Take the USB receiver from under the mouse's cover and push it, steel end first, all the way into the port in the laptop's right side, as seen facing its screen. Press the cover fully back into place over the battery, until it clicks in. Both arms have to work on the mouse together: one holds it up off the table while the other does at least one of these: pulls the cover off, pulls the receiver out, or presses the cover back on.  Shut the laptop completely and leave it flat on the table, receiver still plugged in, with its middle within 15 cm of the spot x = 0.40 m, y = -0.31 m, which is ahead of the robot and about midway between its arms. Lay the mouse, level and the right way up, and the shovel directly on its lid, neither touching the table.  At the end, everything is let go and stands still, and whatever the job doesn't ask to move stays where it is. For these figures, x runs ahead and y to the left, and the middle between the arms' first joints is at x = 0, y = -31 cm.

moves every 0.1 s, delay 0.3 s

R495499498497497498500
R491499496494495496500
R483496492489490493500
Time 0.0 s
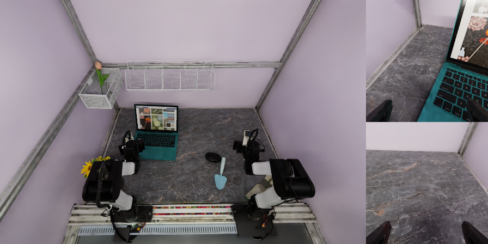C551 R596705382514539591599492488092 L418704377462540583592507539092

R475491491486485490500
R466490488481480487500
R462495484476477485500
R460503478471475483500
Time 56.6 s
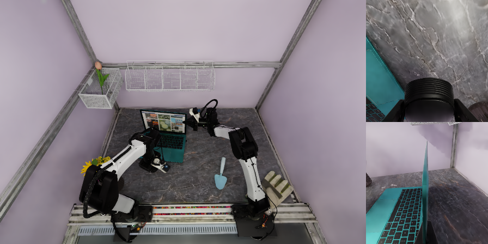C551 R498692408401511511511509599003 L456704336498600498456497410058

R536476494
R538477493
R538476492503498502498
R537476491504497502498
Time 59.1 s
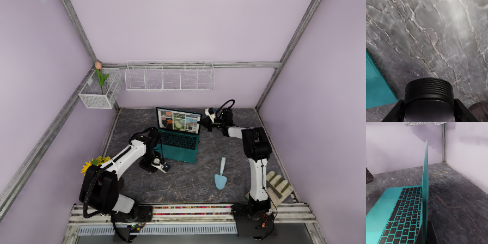C551 R523692408402512517518512598003 L456704336498600498456497410058

R505495489503494502498
R505495490503494501498
R505495491502494501498
R505495491502494501498
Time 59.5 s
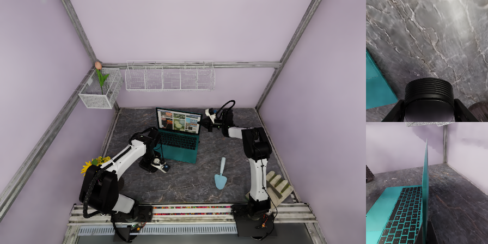C551 R523692407402511516517510598003 L456704336498600498456497410058

R504495491502494501538
R504495491502494501538
R504495493501496501525
R498497496
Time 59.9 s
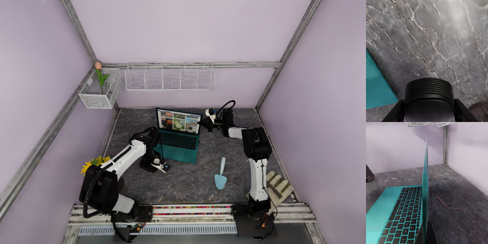C551 R523692407402511515516510598009 L456704336498600498456497410058

R495497498
R495497500
R495497501
R496497501
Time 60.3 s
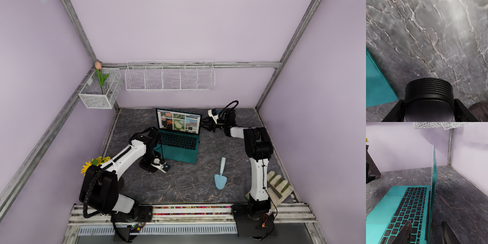C551 R526691405401509510511508599040 L456704336498600498456497410058

R510498502
R524500504
R537500509498503500495
R546499514497503501495
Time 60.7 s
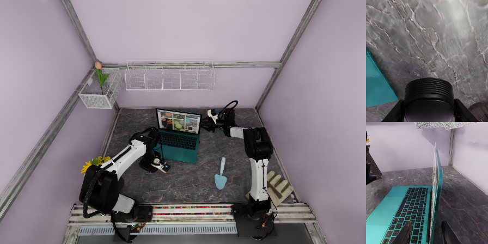C551 R525691404401509509510508599040 L456704336498600498456497410058

R538492527494506503482
R525483538492507505484
R495482540491506505480
R470492537490505504488
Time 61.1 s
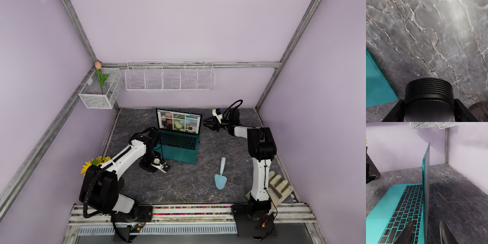C551 R535691407401510514515511598032 L456704336498600498456497410058

R450505523489504501486
R438510511491503499493
R451509483492504493500
R470507463493505488500
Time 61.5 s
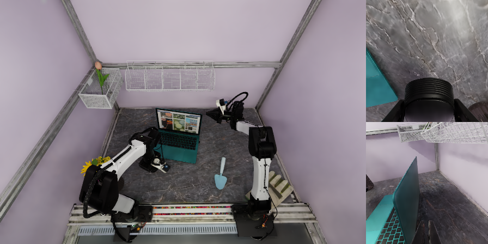C551 R534680417402506519520514597004 L456704336498600498456497410058

R487508446494507479500
R490500437498505473500
R484510431498503467500
R479529425494500463500
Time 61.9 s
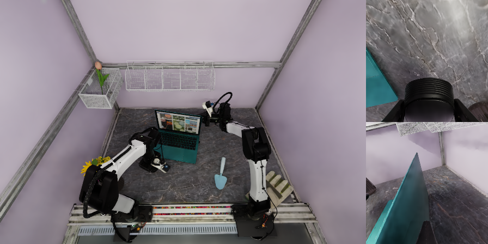C551 R518683409403515519522522595000 L456704336498600498456497410058

R482555427490501459500
R490572433488503457500
R498583444488505455500
R504587452490507455500
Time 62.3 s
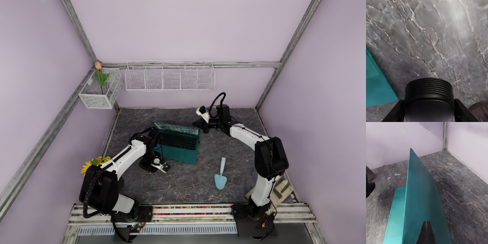C551 R512677388411540523530512595000 L456704336498600498456497410058

R508585465492507459500
R511584474493506463500
R513581485494506472500
R515578491494506479500
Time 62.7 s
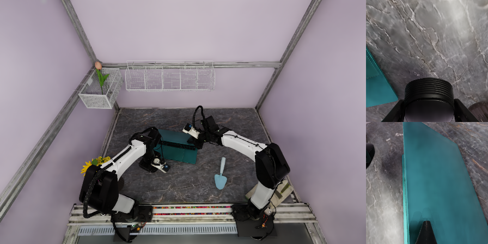C551 R506694368433572519533506594000 L456704336498600498456497410058

R514568495495506486500
R509558500497505492500
R504540503499503496500
R501528504499503497500
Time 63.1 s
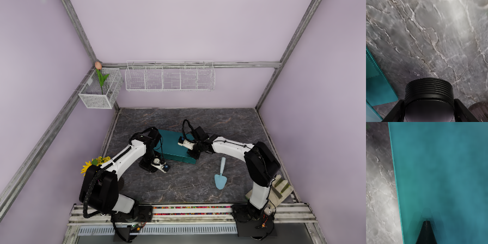C551 R508713361453587517536501593000 L456704336498600498456497410058

R501519504500502498500
R501517503499502498500
R505506501498502498500
R508495500498502498500
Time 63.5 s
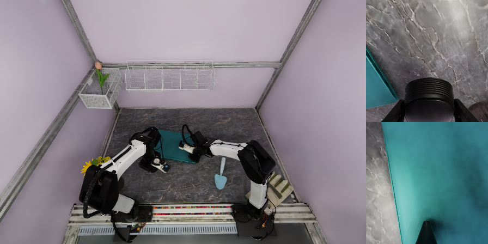C551 R509721361457588517537500593000 L456704336498600498456497410058

R516475497498503498514
R523456495498504498506
R528452493499512499508
R530459494501520500500
